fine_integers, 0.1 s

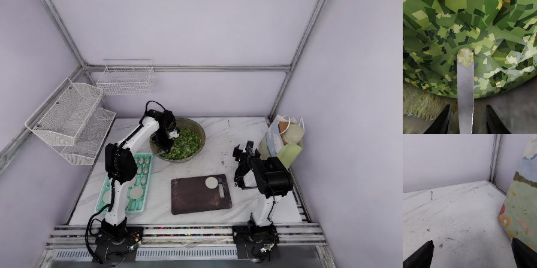R 412 -328 83, 92 -33 -19, -33 -94 2, 93. L 388 132 111, -4 1 -100, -64 -77 2, 37. Camera -131 -60 876, 64 -1 -77, -1 -100 0
41245,-32786,8308,22325,-3567,18301,9260,38846,13206,11114,29497,-10687,-613,3691

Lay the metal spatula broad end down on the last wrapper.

41245,-32789,8312,22312,-3586,18316,9260,38816,13416,9963,29624,-10717,-624,3536
